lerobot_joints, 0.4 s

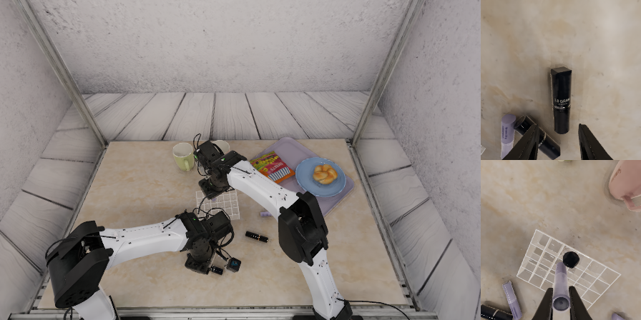R joints 42 124 114 -56 3 5, 390 35 138, 34 24 -91, 59 -81 1, 16. L joints -56 99 63 -51 0 54, 177 51 44, 4 -5 -100, -94 33 -5, 38. Camera -129 -57 884, 66 0 -75, 0 -100 0
{"right_j1.pos": 42.5, "right_j2.pos": 123.5, "right_j3.pos": 114.1, "right_j4.pos": -56.4, "right_j5.pos": 3.2, "right_j6.pos": 4.9, "right_grip.pos": 17, "left_j1.pos": -55.5, "left_j2.pos": 98.8, "left_j3.pos": 63.2, "left_j4.pos": -51.0, "left_j5.pos": 0.4, "left_j6.pos": 53.7, "left_grip.pos": 41}

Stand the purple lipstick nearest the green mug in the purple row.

{"right_j1.pos": 42.6, "right_j2.pos": 125.3, "right_j3.pos": 114.2, "right_j4.pos": -56.3, "right_j5.pos": 3.1, "right_j6.pos": 5.4, "right_grip.pos": 0, "left_j1.pos": -55.5, "left_j2.pos": 103.4, "left_j3.pos": 64.0, "left_j4.pos": -50.8, "left_j5.pos": 0.3, "left_j6.pos": 53.7, "left_grip.pos": 41}
